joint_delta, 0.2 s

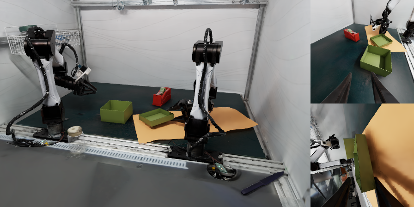R joints -6 105 43 -45 -68 -17, 234 -167 49, 0 93 -36, -1 -36 -93, 52. L joints 25 89 47 -59 69 101, 260 250 129, 35 -87 -36, -93 -37 1, 47. Camera -679 -314 495, 89 22 -39, 24 -97 0

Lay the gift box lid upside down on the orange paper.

R430498558353575387500 L500500500500500500501
